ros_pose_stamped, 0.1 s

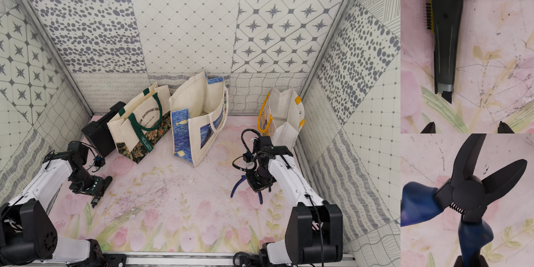R 252 -285 110, 5 0 -100, 39 -92 2, 12. L 232 354 92, 2 1 -100, -17 -99 -1, 54. Camera -112 -74 885, 63 2 -77, 1 -100 -1
right_pose: {position: {x: 0.2518, y: -0.2855, z: 0.1103}, orientation: {x: 0.980, y: 0.198, z: 0.026, w: 0.003}}
right_gripper: {position: 0.0124}
left_pose: {position: {x: 0.2321, y: 0.3545, z: 0.0917}, orientation: {x: -0.996, y: 0.086, z: -0.007, w: 0.006}}
left_gripper: {position: 0.0537}

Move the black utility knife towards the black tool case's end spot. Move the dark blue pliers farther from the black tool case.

right_pose: {position: {x: 0.2259, y: -0.3201, z: 0.0978}, orientation: {x: 0.970, y: 0.244, z: 0.005, w: -0.004}}
right_gripper: {position: 0.0000}
left_pose: {position: {x: 0.2551, y: 0.3678, z: 0.0838}, orientation: {x: -0.991, y: 0.132, z: -0.006, w: 0.001}}
left_gripper: {position: 0.0556}
